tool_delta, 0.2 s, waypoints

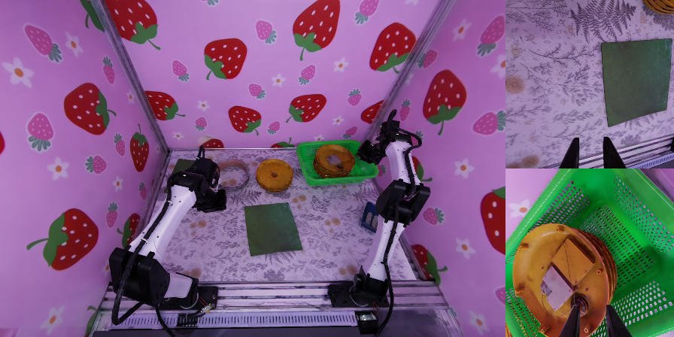R 504 702 662, -9 85 52, 77 39 -50, 23. L -120 688 385, 28 94 19, 96 -28 0, 20. Camera 874, 0 77 64, 100 0 0

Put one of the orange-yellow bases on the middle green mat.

R486509507498489510499 L499501499500500500499
